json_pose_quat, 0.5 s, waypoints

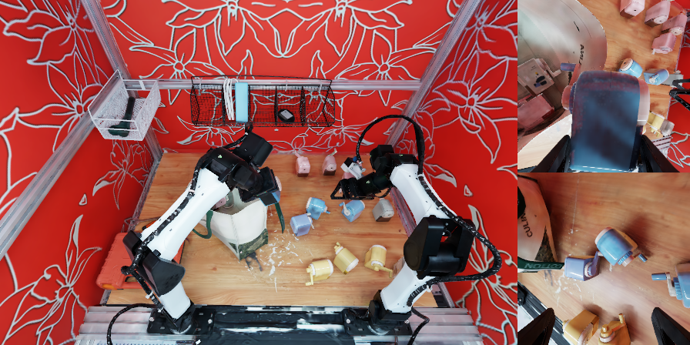R 355 -232 188, 16 52 -84, 30 -83 -46, 90. L 297 45 296, 34 -38 -86, 13 -89 44, 62. Camera -135 67 880, 65 0 -76, 0 -100 0
{"right": {"position": [0.355, -0.232, 0.188], "rotation": [0.259, -0.950, -0.124, -0.119], "gripper": 0.090}, "left": {"position": [0.297, 0.045, 0.296], "rotation": [0.213, 0.959, 0.102, 0.156], "gripper": 0.062}}

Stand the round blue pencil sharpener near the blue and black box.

{"right": {"position": [0.293, -0.186, 0.208], "rotation": [0.364, -0.894, -0.218, -0.143], "gripper": 0.091}, "left": {"position": [0.279, 0.005, 0.316], "rotation": [0.263, 0.891, -0.008, 0.370], "gripper": 0.022}}
